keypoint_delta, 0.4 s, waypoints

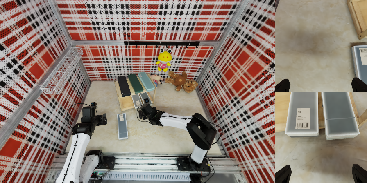R 71 797 455, -14 71 69, 97 -3 23, 86. L -273 719 357, -8 78 62, 99 0 13, 86. Camera 882, 0 77 64, 100 0 0

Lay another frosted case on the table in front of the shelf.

R473503500500513482499514486 L466471523524487501514489527
